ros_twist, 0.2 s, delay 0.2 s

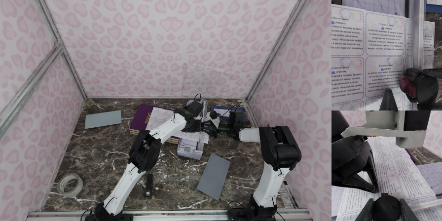R 437 -155 100, 40 85 -34, 90 -43 -1, 38. L 432 -109 77, 30 -37 -88, -27 -92 30, 0. Camera -112 101 889, 65 -5 -76, -5 -100 3

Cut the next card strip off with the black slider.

right_twist: {linear: {x: -0.146, y: 0.021, z: -0.012}, angular: {x: 0.00, y: 0.14, z: 0.04}}
right_gripper: {position: 0.035}
left_twist: {linear: {x: 0.000, y: 0.000, z: 0.000}, angular: {x: 0.00, y: 0.00, z: 0.00}}
left_gripper: {position: 0.000}
